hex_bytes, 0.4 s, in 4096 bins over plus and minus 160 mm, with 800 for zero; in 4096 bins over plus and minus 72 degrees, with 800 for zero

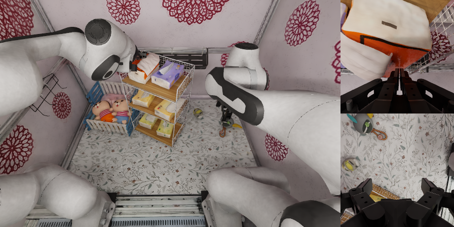R 245 551 476, 2 100 2, 4 2 -100, 85. L -152 375 668, 11 64 76, -99 0 14, 4. Camera 878, 1 76 65, 100 -1 0

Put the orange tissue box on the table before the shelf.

80080080080080080000396B8E7646800800800F63
